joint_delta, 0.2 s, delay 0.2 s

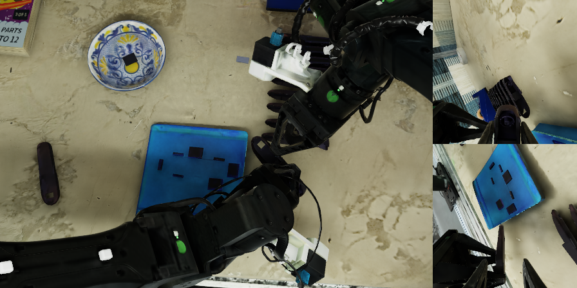R joints 28 106 82 -68 -39 -20, 247 -58 119, -33 54 -77, 59 -51 -62, 39. L joints -70 90 45 4 -23 83, 199 -56 96, 59 -52 -62, -33 55 -77, 27. Camera 3 2 860, 31 4 -95, 1 -100 -4

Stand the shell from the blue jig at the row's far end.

R503502495513489505499 L500500500500500498473
